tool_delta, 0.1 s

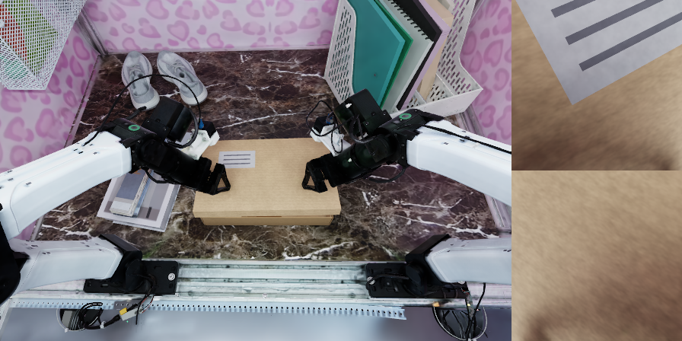R 123 614 317, -42 90 11, 84 33 42, 89. L -131 620 318, 42 90 11, 85 -35 -40, 89. Camera 713, -4 87 49, 100 4 0

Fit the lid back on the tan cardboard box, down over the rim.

R490494507502495498500 L491503507500495501500
